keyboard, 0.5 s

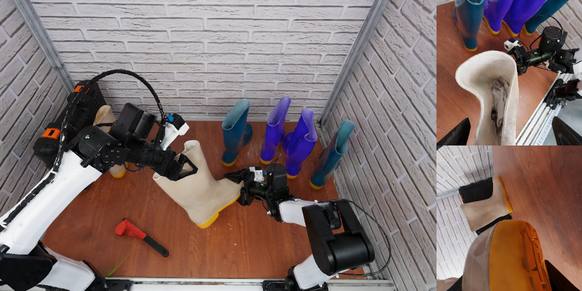R 47 768 437, -86 31 41, 15 91 -38, 68. L -89 557 378, 65 71 26, 66 -37 -66, 88. Camera 892, 1 78 62, 100 -1 0

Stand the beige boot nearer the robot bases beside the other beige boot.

R> x38 L> d4 f4 w1 x40
